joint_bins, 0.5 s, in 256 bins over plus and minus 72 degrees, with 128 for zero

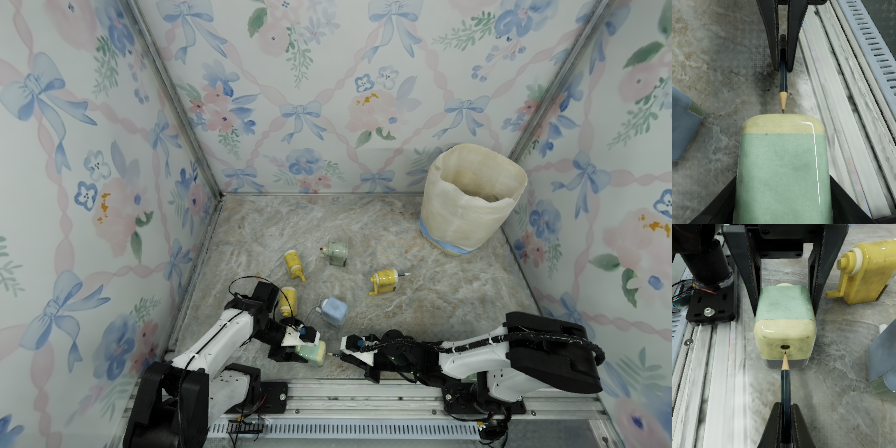R joints 75 87 20 37 -4 -3, 86 51 61, 16 85 -50, 98 -18 0, 5. L joints -11 63 26 -51 45 88, 107 160 62, -14 -70 -70, -98 19 1, 54. Camera -123 75 882, 63 0 -78, 0 -100 0

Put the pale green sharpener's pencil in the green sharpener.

128 132 131 129 128 128 0 128 128 128 128 128 128 108
